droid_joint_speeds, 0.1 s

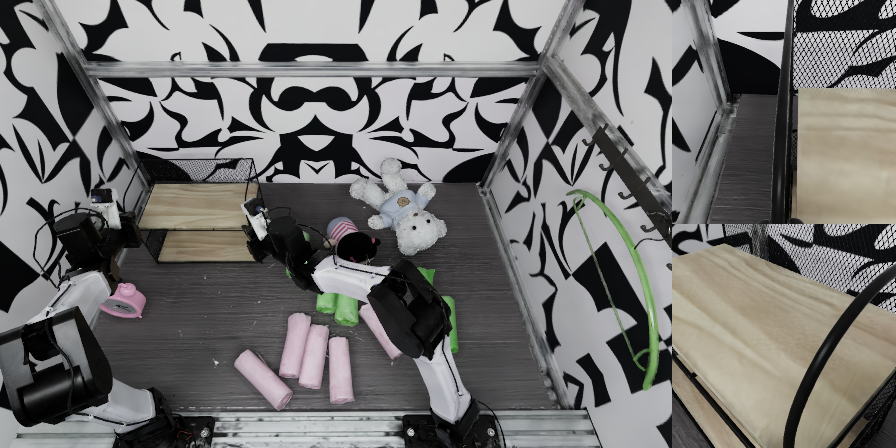R joints 48 122 86 21 2 1, 428 155 182, 67 70 -25, 72 -70 0, 15. L joints 26 87 51 17 20 7, 443 447 203, 94 6 -32, 6 -100 -2, 4. Camera -127 -44 899, 62 -2 -79, -1 -100 2

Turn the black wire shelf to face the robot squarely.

[0.02, 0.01, 0.00, 0.02, 0.07, 0.01, 0.83, 0.02, -0.01, 0.00, -0.01, 0.04, 0.02, 0.98]
